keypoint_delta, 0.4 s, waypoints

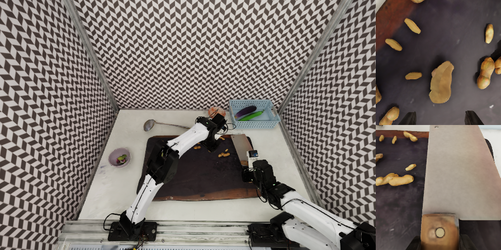R 297 779 373, -9 62 78, 99 -1 12, 36. L 128 779 484, 18 97 18, 69 0 -72, 47. Camera 865, 1 77 63, 100 -1 0

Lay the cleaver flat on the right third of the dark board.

R501525500535500504463501495 L500500500497500503503500497
